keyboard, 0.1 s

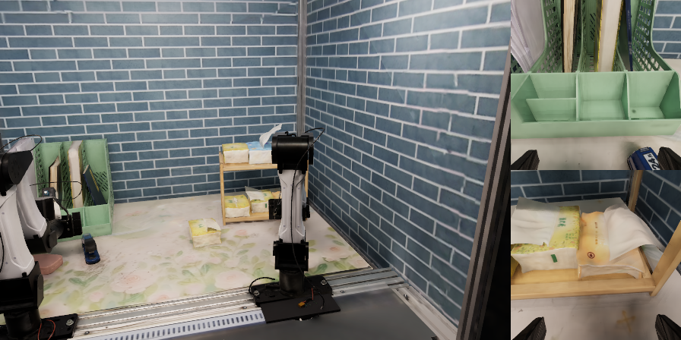R 99 497 1161, -6 36 93, 100 -1 7, 85. L -604 475 1021, -29 22 93, 95 -1 30, 93. Camera 581, 0 30 96, 100 1 0

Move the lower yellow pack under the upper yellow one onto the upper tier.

R> a15 r2 s1 i1 q1
